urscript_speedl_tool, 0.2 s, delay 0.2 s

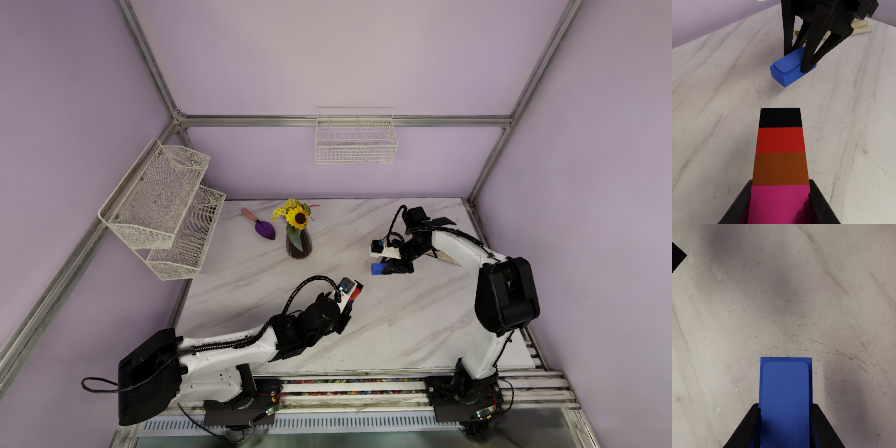R 164 775 461, -57 82 -1, -1 1 100, 31. L 34 743 335, 52 50 69, 77 7 -63, 31. Camera 890, 1 77 64, 100 -1 0

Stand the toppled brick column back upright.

speedl(in_tool([0.000, 0.000, 0.000, 0.00, 0.00, 0.00]), a=5) # right
rq_move(205) # right
speedl(in_tool([0.038, 0.010, -0.003, -0.21, -0.65, 0.45]), a=5) # left
rq_move(206) # left
